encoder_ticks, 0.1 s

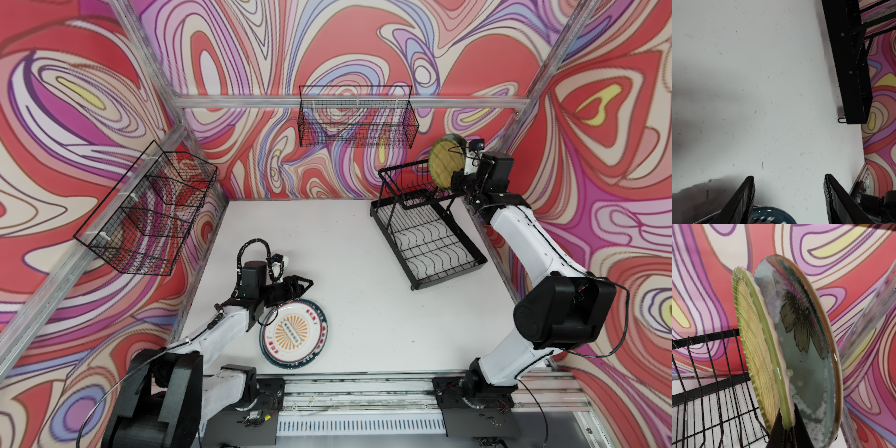R joints -1 101 93 -13 7 -6, 545 -340 318, 92 -15 -35, -11 -98 14, 6. L joints -7 72 24 3 41 -34, 275 161 86, 46 -71 -54, -5 -62 78, 50. Camera -51 62 794, 63 0 -77, -1 -100 0
2035,3199,3111,1902,2127,1981,6,1973,2862,2320,2084,2513,1662,50

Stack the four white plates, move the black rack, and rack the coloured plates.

2030,3191,3070,1952,2120,1986,0,1867,2896,2377,2108,2434,1687,51
